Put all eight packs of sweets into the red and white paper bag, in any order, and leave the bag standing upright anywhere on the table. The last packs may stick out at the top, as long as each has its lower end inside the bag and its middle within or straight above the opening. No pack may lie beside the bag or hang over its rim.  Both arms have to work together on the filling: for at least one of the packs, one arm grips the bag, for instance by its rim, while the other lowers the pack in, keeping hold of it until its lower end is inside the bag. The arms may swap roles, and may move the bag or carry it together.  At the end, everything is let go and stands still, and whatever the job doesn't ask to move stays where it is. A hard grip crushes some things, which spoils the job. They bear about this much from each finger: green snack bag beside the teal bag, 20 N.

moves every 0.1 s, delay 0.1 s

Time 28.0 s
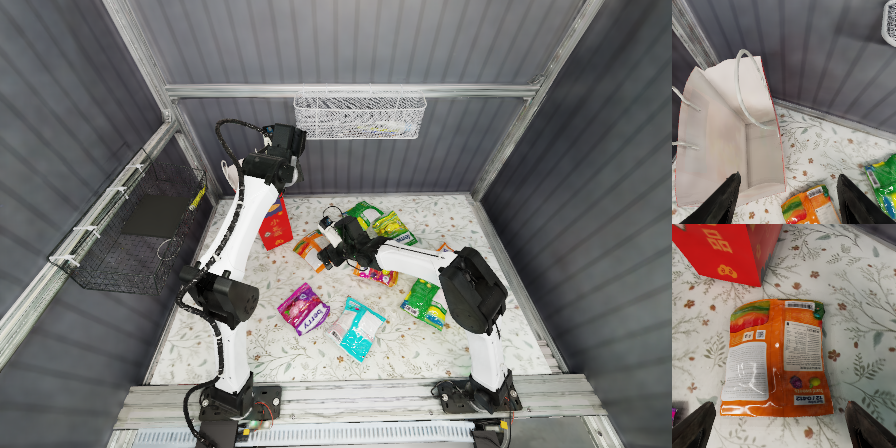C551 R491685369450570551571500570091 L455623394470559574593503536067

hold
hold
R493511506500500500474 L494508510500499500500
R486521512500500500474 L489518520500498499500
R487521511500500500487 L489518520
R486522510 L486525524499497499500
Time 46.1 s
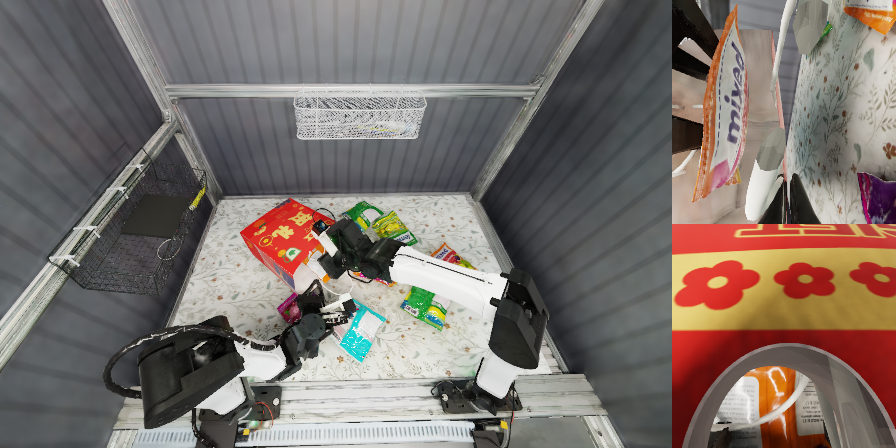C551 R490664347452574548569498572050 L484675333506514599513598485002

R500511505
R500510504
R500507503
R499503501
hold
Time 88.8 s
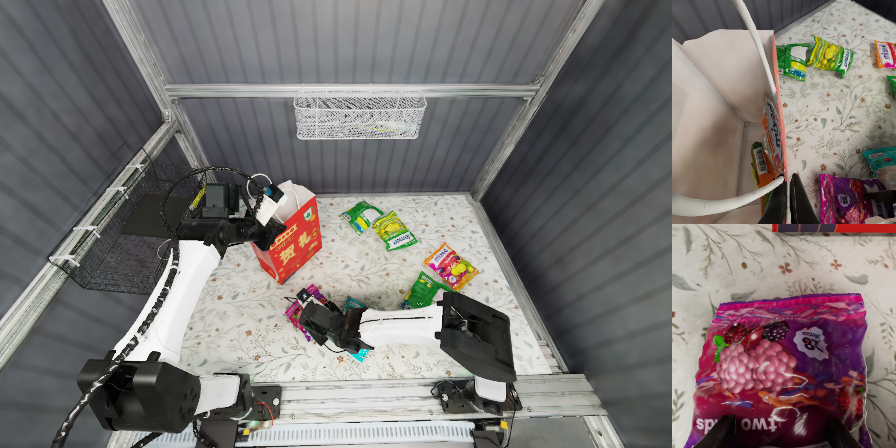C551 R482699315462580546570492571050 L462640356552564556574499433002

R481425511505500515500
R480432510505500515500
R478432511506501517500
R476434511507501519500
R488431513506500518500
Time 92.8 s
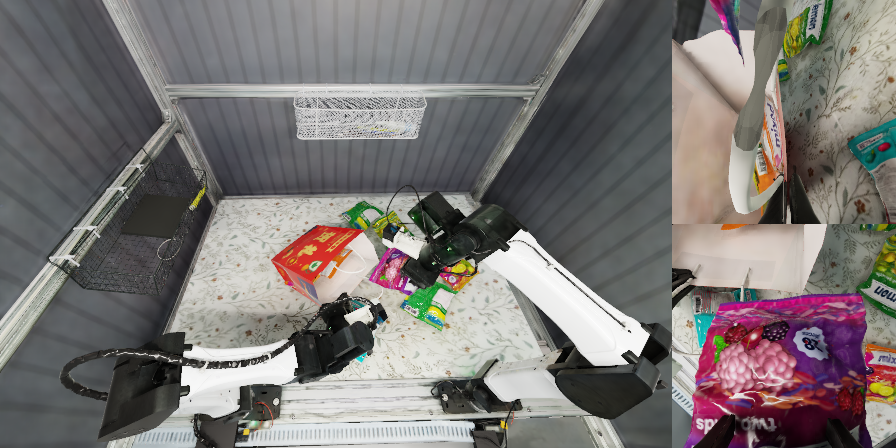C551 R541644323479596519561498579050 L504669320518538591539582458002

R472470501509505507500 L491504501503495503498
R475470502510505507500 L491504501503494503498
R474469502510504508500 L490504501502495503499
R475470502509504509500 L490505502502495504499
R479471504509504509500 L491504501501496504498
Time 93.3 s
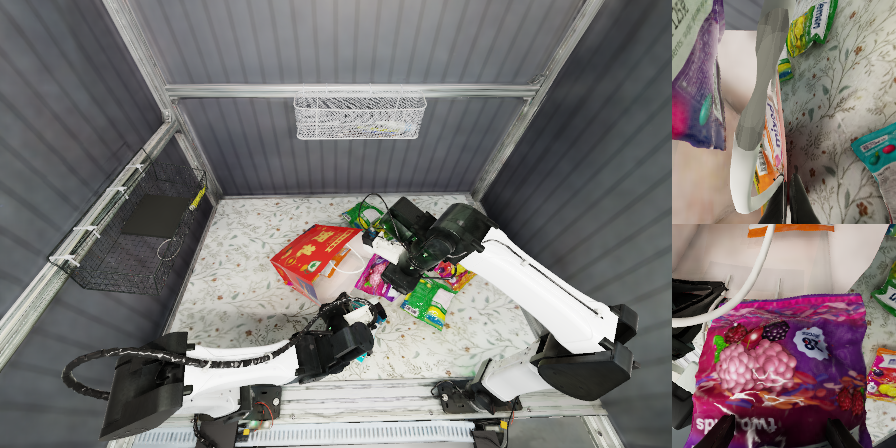C551 R532643319484597517561496579050 L504669320516537592541582460002

R481471505509504509500 L494504500501497504498
R483472504509503510500 L496503500500499503498
R483472504509502510500 L497502499500500503498
R483472504509502510500 L498501499
R481472505510502510500
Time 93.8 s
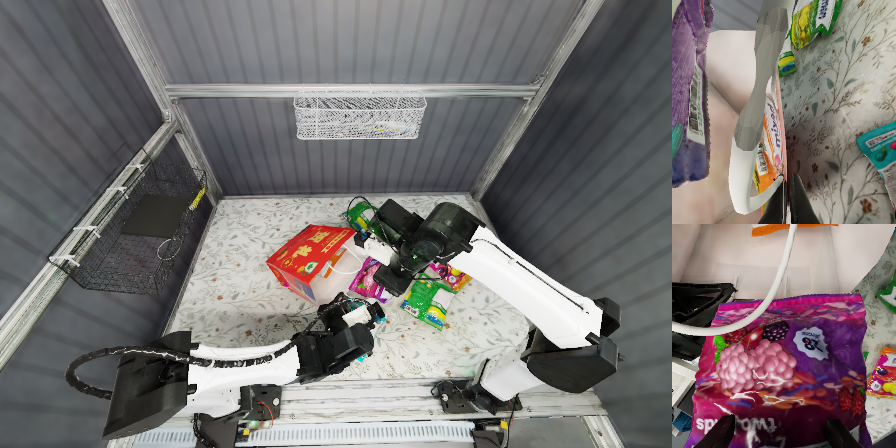C551 R528643318486598516562496578050 L502670320513536592541583462002

R483473506510502511500
R487473506510502511500 L501498500
R490473508510502511500 L501497500
R490473508510502511500 L501497500
R489473508509502511500 L501498500
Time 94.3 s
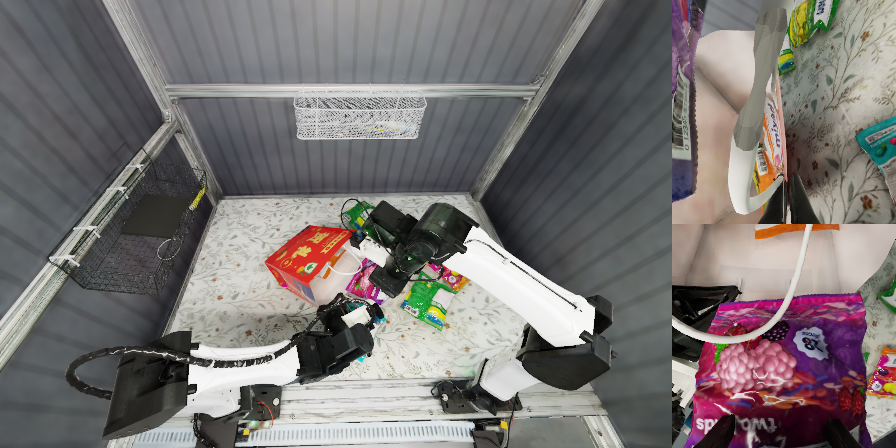C551 R526643317487598517562495578050 L502670320512537592539584462002

R489472508509502511500 L501497500
R490475507509501511500 L501498500
R493483505507501508500 L501498500
R496489502505500506500 L501498500
R498492501503500504500 L501498500
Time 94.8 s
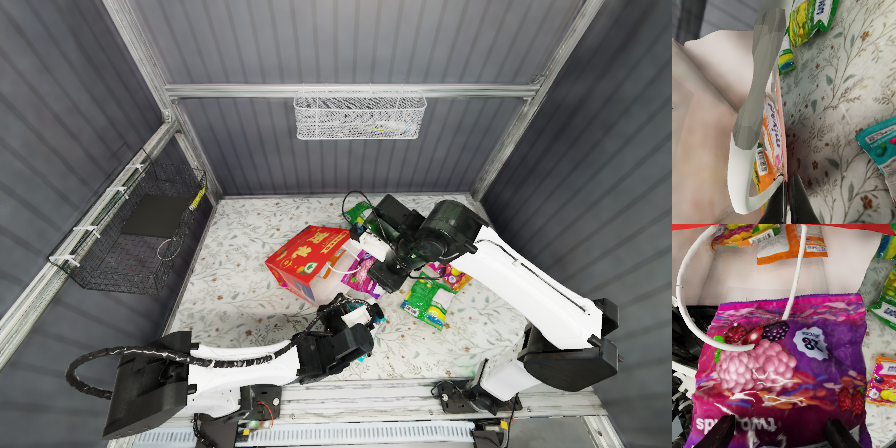C551 R524637319480595523563495577050 L502670320512537592539584462002

R500496500 L501498500
L501498500
L501498500
R501502500 L501498500
R501502499 L501498500
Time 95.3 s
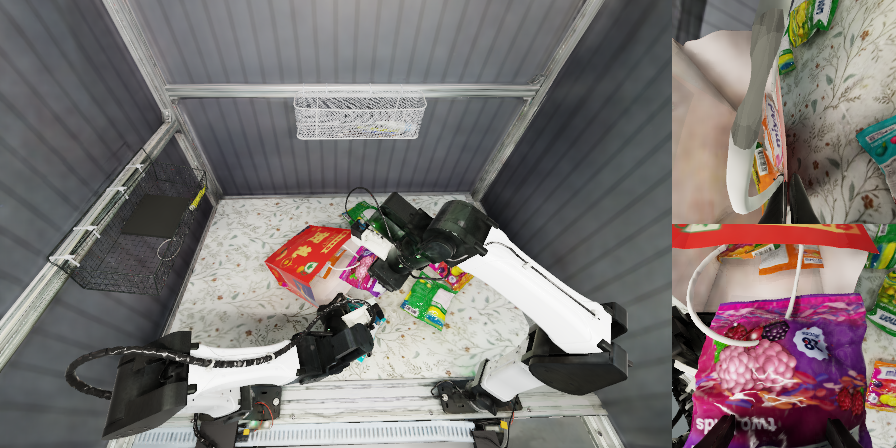C551 R523635319477594525564495577050 L502670320512536592539584462002

R501502499
hold
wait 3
R495513504
R489525509
R482531518
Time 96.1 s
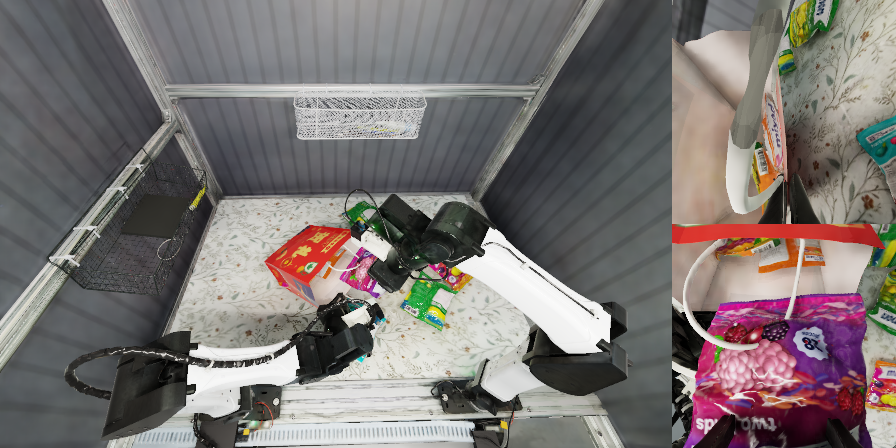C551 R523638319478594525564495577050 L502670320513536592539584462002

R475529527
R476520526
R473524529
R474525532
R477522529
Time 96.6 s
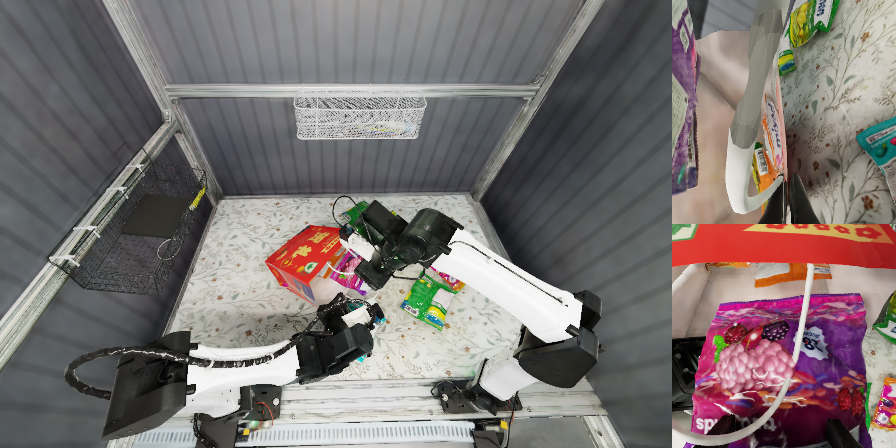C551 R517647325478594525564494577050 L502670320513536592539584462002

R474520532
R472516532
R476510526501499503500
R477512524
R481512521
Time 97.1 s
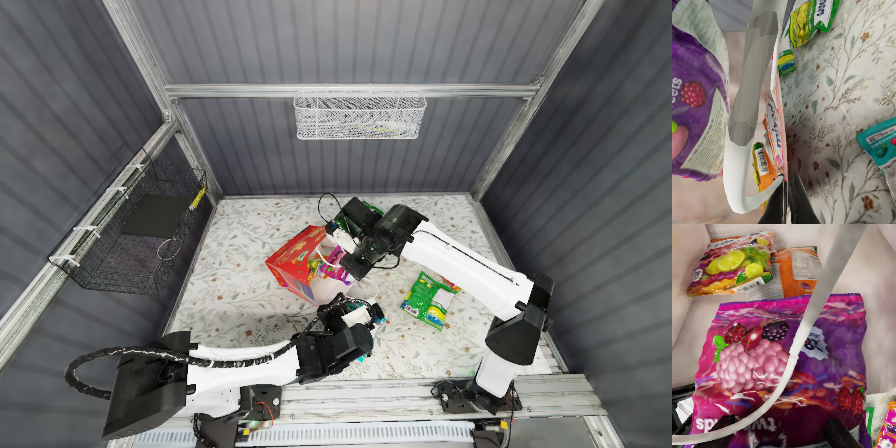C551 R509654335478594525564494577050 L502670320513536592539584462002

R480516523
R483518521 L502501499
R485522521 L504501497
R486525520 L505502496
R487521518 L503502498
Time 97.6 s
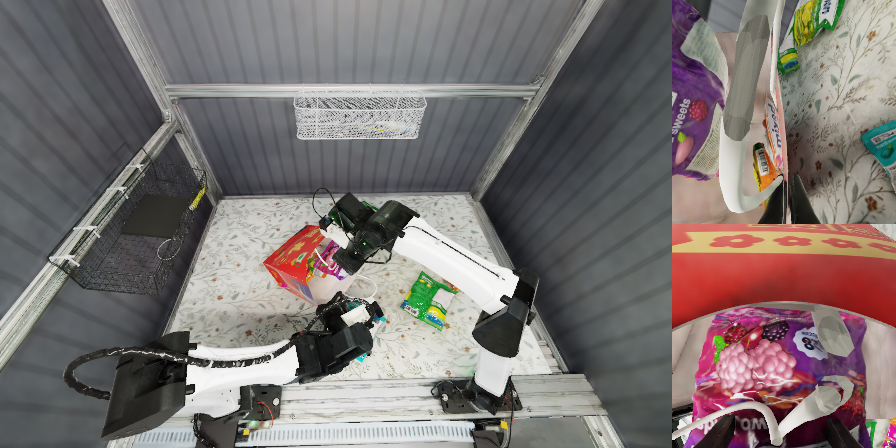C551 R504655339477594525563495577050 L501669320512535593540584463002

R488510515 L501502500
R488504514
R489505514
R490509514
R492510512
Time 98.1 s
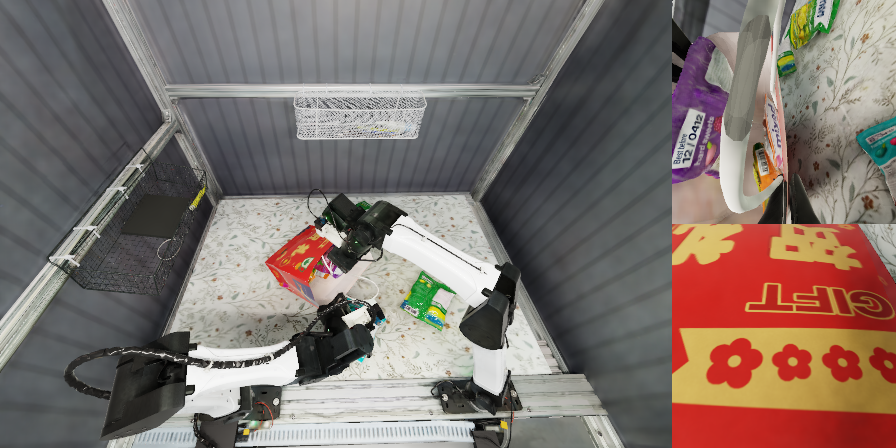C551 R501658342477594525564495577050 L502669320513536592539584462002

R494510511
R495508509
R495505508
R495505508
R495505508
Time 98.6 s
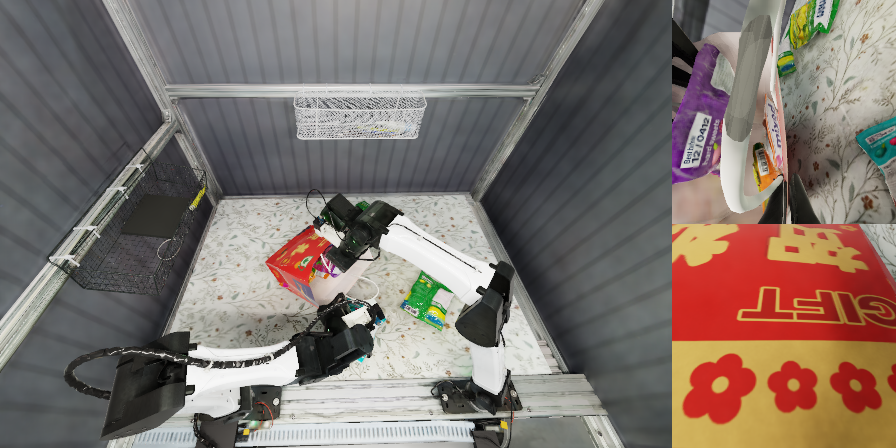C551 R501659343477594525564495577050 L502670320513536592539584462002

R497506506
R499505504
R499502502
hold
hold
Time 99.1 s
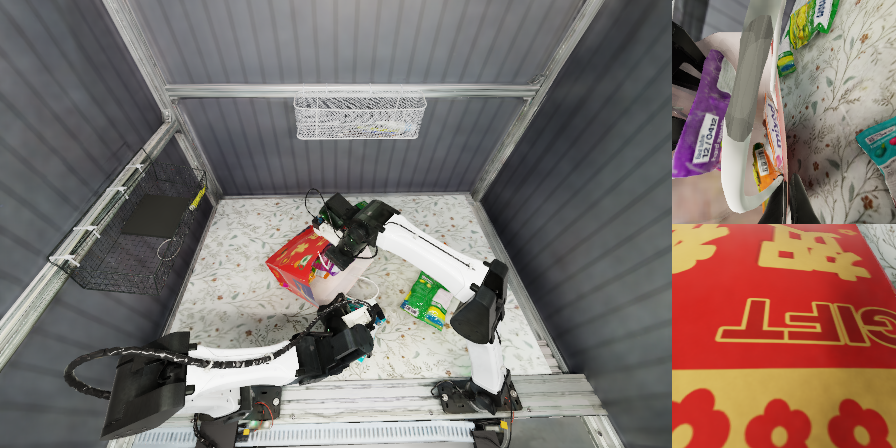C551 R500661345478594525564495577050 L502670320513536592539584462002

hold
hold
hold
hold
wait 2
R500501499499499500514
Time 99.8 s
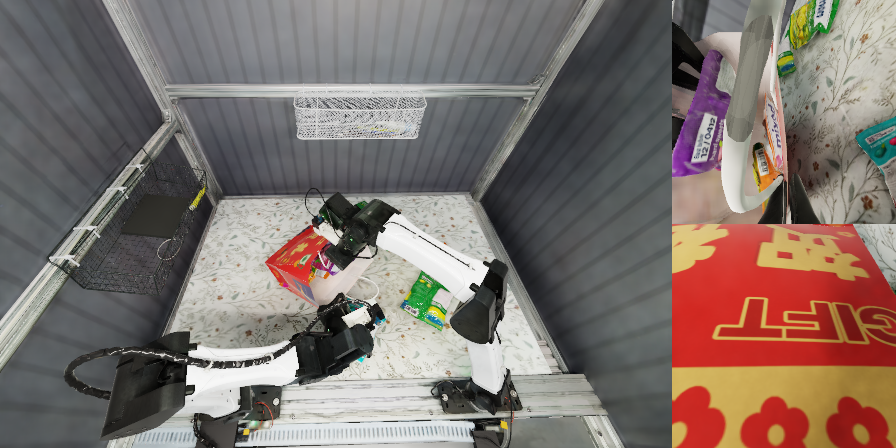C551 R500660345477594525564495577050 L502670320513536592539584462002

R500501499499499500514
R500501500499500499509
R504502503
R504502503
R504502503
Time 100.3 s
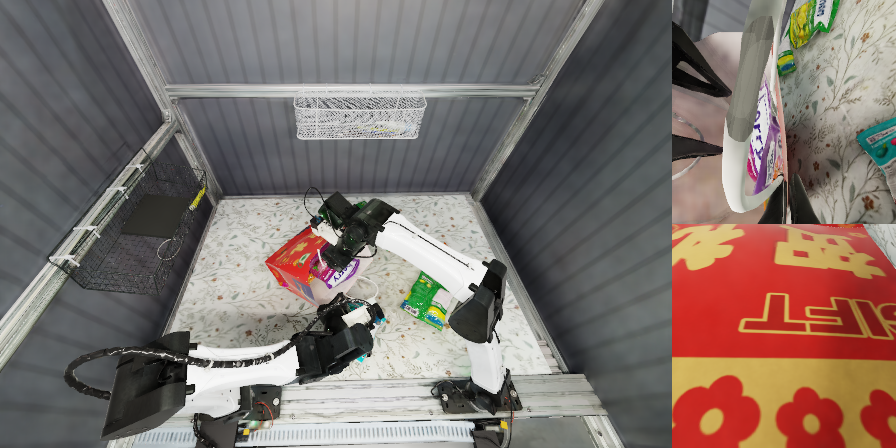C551 R498660344475594522562498578063 L502670320513536592539584462002

R504502503
R504502502
R504502502
R503501502
R503501502
R503501502
R503501502
R502500502
R507491498503501502500
R512482493505501504500
R519471487507501506500
R521456482508500509500
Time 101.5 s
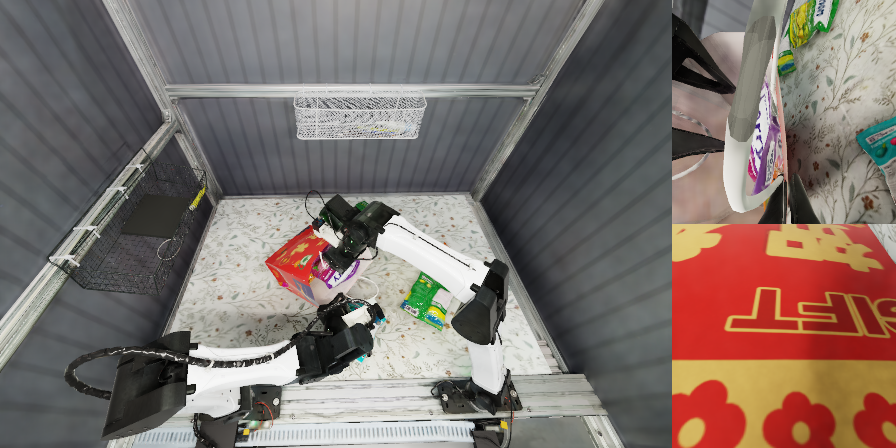C551 R501662343479595524563494577063 L502670320513536592539584462002

R518445479508499513500
R519445475506498512500
R521455469502497510500
R524465464498496506500
R518479467495495504500
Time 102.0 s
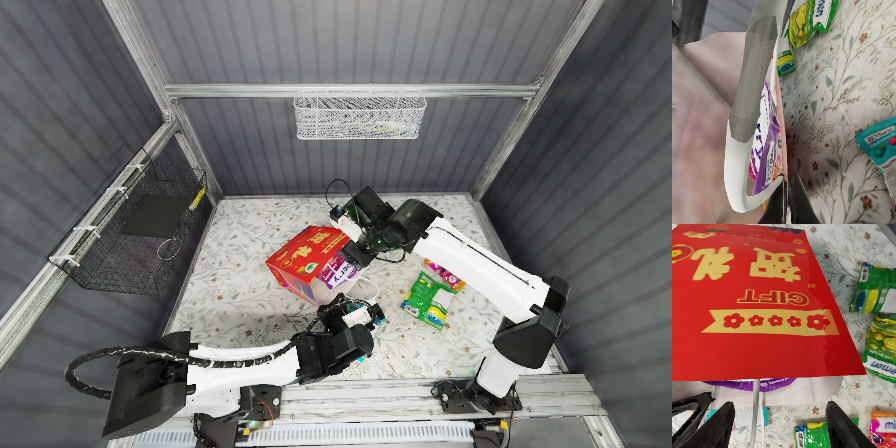C551 R511645340472589537566490574063 L502670320513536592539584461002

R521480466495494503500
R525480464494494503500
R531476460494493503500
R523478464494493504500
R523484473494487506500 L493487507496499495498
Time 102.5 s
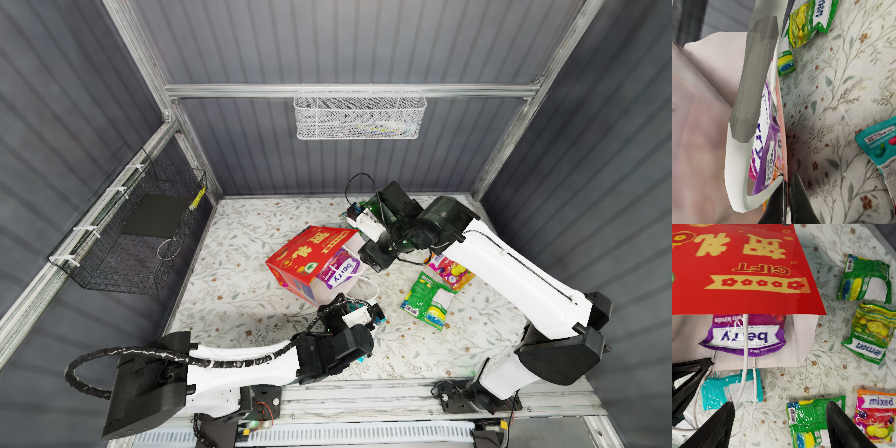C551 R521637335473588538567489574063 L502670320513536592539584461002

R523492482492481506500 L487476513491499491498
R521496486492479507500 L485471514490500489498
R514498486493475508500 L481468516488501487498
R506500483493471510500 L481471515487503487498
R500500481494472511500 L485474513487504489498
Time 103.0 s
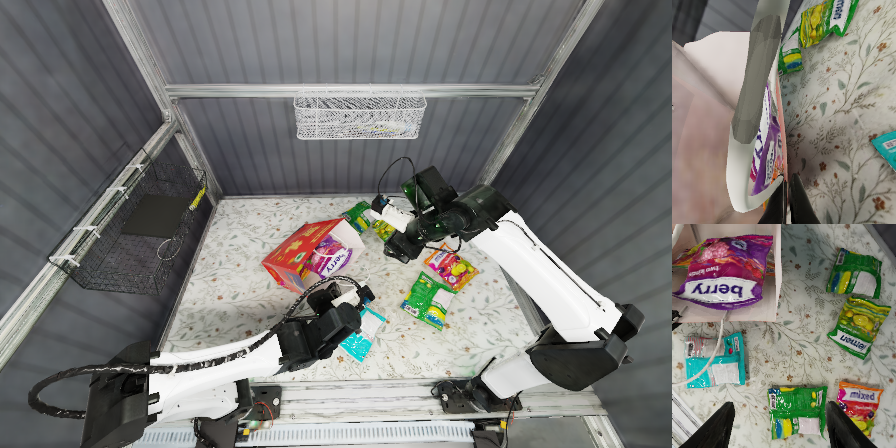C551 R534636339469589533559491580063 L496662326515543589551574456002

R495504479494471511500 L484473514487504487498
R491508477494470512500 L485474514486506487498
R488507476494472512500 L487475513488506487498
R484510476494473513500 L486476513487507486498
R481512475494472513500 L486477514487508485498
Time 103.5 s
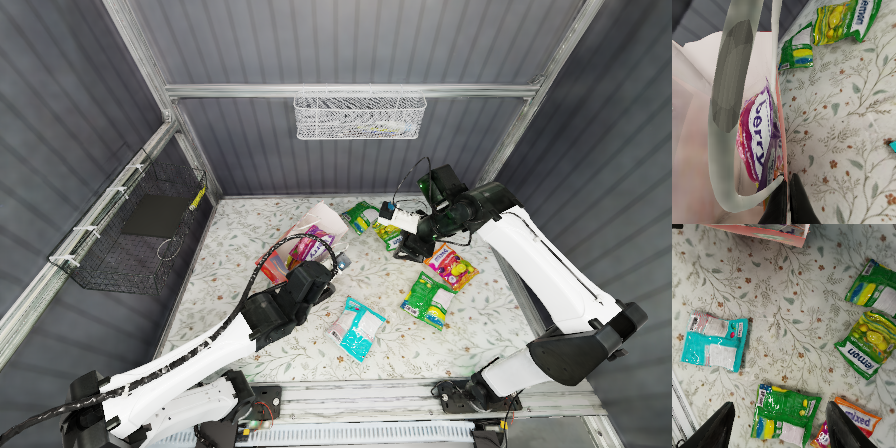C551 R538640340459589521538496592063 L486652334519554582564557448002

R480513476494474513500 L488479512488509485498
R478515476494474513500 L487482513488509485498
R476517475494474514500 L488482514487511484498
R477515474494476514500 L492485513488511486498
R476516473494476514500 L491487514488512485498
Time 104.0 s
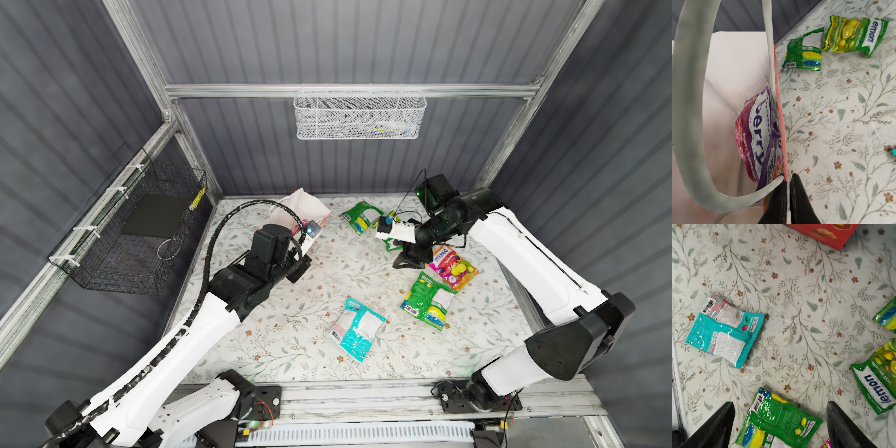C551 R537649337452588507514500599063 L474645344527561575575535444002

R476516473494476515500 L490489515488512484498
R476514473494478515500 L492491513489512485498
R476516472494477515500 L492494515489512484498
R475516471494476515500 L490495516488513483498
R477513472493478515500 L491497514489512483498
